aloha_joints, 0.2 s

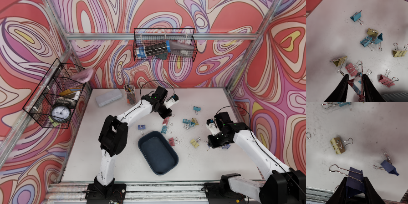R joints 8 69 49 -60 -1 -7, 216 -273 102, 18 4 -98, 24 -97 0, 30. L joints -35 119 101 -40 17 20, 403 -38 135, 26 -54 -80, -87 -49 5, 28. Camera -124 63 884, 64 0 -77, -1 -100 0
[-0.613, 2.077, 1.770, -0.693, 0.291, 0.356, 0.30, 0.133, 1.197, 0.849, -1.046, -0.015, -0.119, 0.32]

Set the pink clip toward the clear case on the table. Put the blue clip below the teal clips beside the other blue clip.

[-0.566, 1.945, 1.622, -0.695, 0.319, 0.408, 0.07, -0.094, 1.159, 0.796, -1.073, -0.062, -0.386, 0.16]
